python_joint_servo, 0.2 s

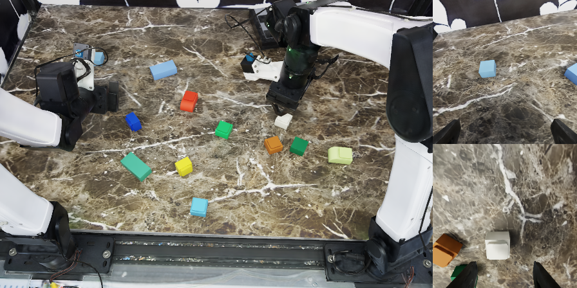R joints 27 111 84 -59 1 -36, 339 -143 66, 6 2 -100, 88 -47 4, 56. L joints -1 90 22 42 -2 10, 382 303 70, 89 2 -45, -5 -99 -16, 93. Camera -152 -1 689, 52 2 -86, 3 -100 0
right.servo_j([0.465, 1.935, 1.460, -1.034, 0.010, -0.633])
right.gripper.move(0.056)
left.servo_j([-0.020, 1.576, 0.380, 0.735, -0.043, 0.166])
left.gripper.move(0.093)

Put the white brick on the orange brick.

right.servo_j([0.467, 1.948, 1.476, -1.090, 0.002, -0.650])
right.gripper.move(0.055)
